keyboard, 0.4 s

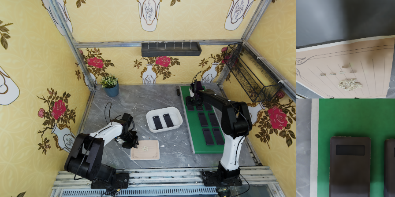R 309 792 610, 1 89 45, 100 -1 1, 61. L -87 823 304, 40 91 -11, 26 1 97, 19. Camera 871, -1 77 64, 100 2 0

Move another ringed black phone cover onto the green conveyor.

R> a45 r1 s42 q3
